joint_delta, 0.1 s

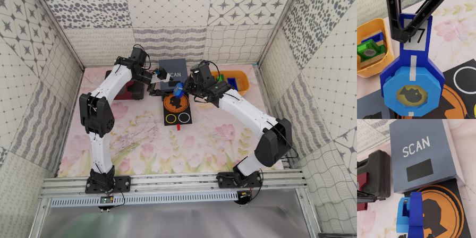R joints 35 86 78 -32 7 47, 375 -79 251, 69 32 -65, -8 -86 -51, 15. L joints -20 120 113 -59 56 83, 394 14 225, -9 -86 -50, -92 26 -29, 79. Camera -187 -10 941, 49 -2 -87, -4 -100 0

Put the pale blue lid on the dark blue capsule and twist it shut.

R500500500500500500485 L500497492505499502501
